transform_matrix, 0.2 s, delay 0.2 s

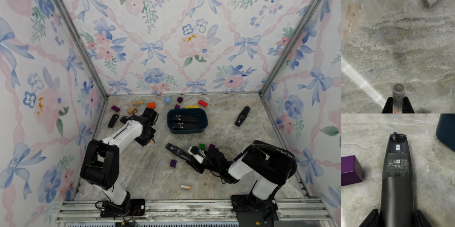R 224 -33 17, 49 71 -50, 83 -56 0, 39. L 325 207 76, 24 9 -97, 76 -63 14, 12. Camera -118 68 882, 61 0 -80, -3 -100 -2
right matrix: 0.280 0.829 0.485 0.224 0.419 -0.560 0.715 -0.033 0.864 0.003 -0.504 0.017; gripper: 0.039
left matrix: 0.600 0.762 0.242 0.325 0.769 -0.633 0.086 0.207 0.219 0.135 -0.966 0.076; gripper: 0.012

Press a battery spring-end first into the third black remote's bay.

right matrix: 0.279 0.829 0.486 0.224 0.418 -0.560 0.716 -0.033 0.865 0.003 -0.502 0.017; gripper: 0.000
left matrix: 0.542 0.757 0.364 0.320 0.773 -0.620 0.137 0.158 0.329 0.207 -0.921 0.087; gripper: 0.000
